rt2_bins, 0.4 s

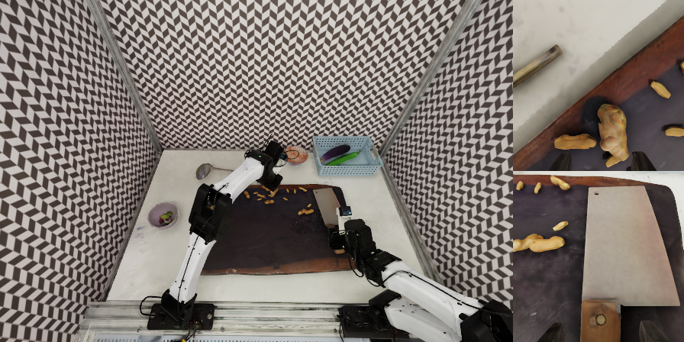R 276 -217 79, 77 10 -62, 14 -99 0, 54. L 467 14 90, 30 -22 -93, -61 -79 -2, 42. Camera -101 74 865, 63 0 -77, 1 -100 1

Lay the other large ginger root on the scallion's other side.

0 128 128 128 128 128 128 110 128 128 128 128 128 127 141
